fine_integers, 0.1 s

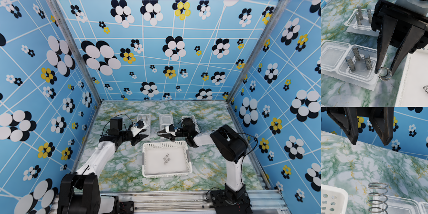R 348 38 145, 8 99 -9, 96 -5 28, 15. L 331 125 193, 32 -84 -45, -95 -31 -9, 35. Camera -74 84 878, 66 -7 -75, -10 -99 1
34760,3811,14475,-11861,-14613,-14190,1508,33102,12500,19343,18132,-13947,12004,3466

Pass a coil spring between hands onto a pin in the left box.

35898,3499,16976,-11331,-13675,-15361,0,34130,11255,19426,18254,-13767,11950,3482
